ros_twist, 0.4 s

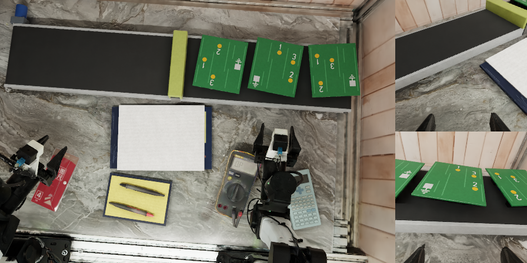R 370 -334 96, 96 -8 -27, -5 -99 11, 71. L 287 239 121, 83 -39 -41, -46 -88 -9, 52. Camera 252 -144 981, 11 2 -99, 7 -100 -1

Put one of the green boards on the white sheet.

right_twist: {linear: {x: 0.025, y: 0.048, z: -0.013}, angular: {x: -0.58, y: -0.10, z: 0.33}}
right_gripper: {position: 0.041}
left_twist: {linear: {x: -0.092, y: -0.089, z: 0.011}, angular: {x: 0.20, y: 0.14, z: -0.63}}
left_gripper: {position: 0.034}
